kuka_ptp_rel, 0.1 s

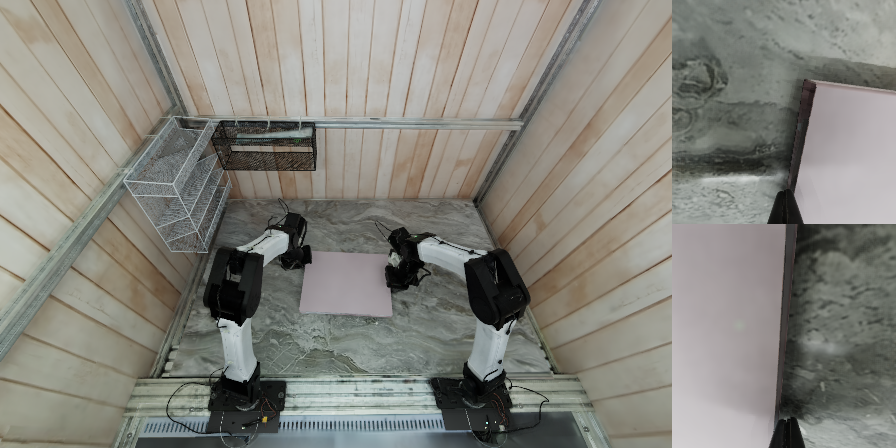R joints 24 111 73 -52 -13 22, 303 -130 20, -9 21 -97, 1 -98 -21, 0. L joints -14 113 77 -41 8 -20, 396 181 29, 20 -18 -96, 8 -98 20, 0. Camera -126 72 876, 65 -1 -76, -1 -100 1

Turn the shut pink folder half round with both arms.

R: PTP_REL {A1 0.64, A2 -1.53, A3 -2.06, A4 0.85, A5 0.21, A6 3.06}
L: PTP_REL {A1 -0.15, A2 1.66, A3 2.51, A4 -1.38, A5 -0.01, A6 2.26}
